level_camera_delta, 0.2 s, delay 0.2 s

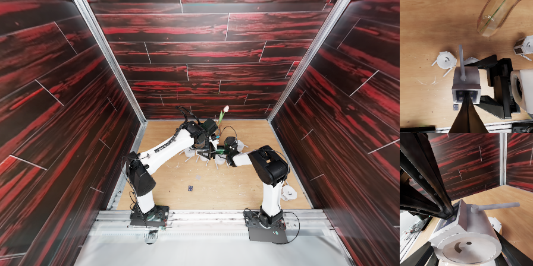R 3 644 389, -100 3 7, 7 30 95, 72. L -1 591 377, 4 93 36, 100 -2 -5, 0. Camera 795, 0 78 63, 100 1 0

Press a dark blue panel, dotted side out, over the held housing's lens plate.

R500493500503499502459 L499536513500506485500
